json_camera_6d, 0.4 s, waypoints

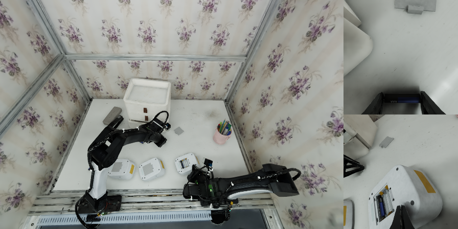R 125 295 827, -16 -37 92, 88 36 30, 0. L -65 172 985, 30 32 90, 70 57 -44, 44. Camera 882, 3 -64 -77
{"right": {"position": [0.125, 0.295, 0.827], "rotation": [0.444, -0.857, -0.263, 0.881, 0.364, 0.302], "gripper": 0.000}, "left": {"position": [-0.065, 0.172, 0.985], "rotation": [0.648, -0.760, 0.055, 0.700, 0.566, -0.436], "gripper": 0.044}}

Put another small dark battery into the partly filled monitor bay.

{"right": {"position": [0.125, 0.295, 0.827], "rotation": [0.445, -0.856, -0.263, 0.881, 0.365, 0.302], "gripper": 0.000}, "left": {"position": [-0.034, 0.197, 0.928], "rotation": [0.758, -0.649, 0.066, 0.588, 0.635, -0.501], "gripper": 0.033}}
